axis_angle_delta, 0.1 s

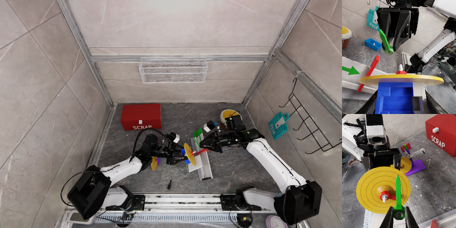R 219 -96 254, 1 90 -44, 90 -20 -39, 17. L 184 -5 223, -6 -99 -9, -91 2 41, 56. Camera -116 60 901, 64 0 -77, 0 -100 0

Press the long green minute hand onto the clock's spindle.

right position: -1.5 0.8 0.1; rotation: 0.66 0.16 0.73 6.2; gripper: 0.0
left gripper: 1.6
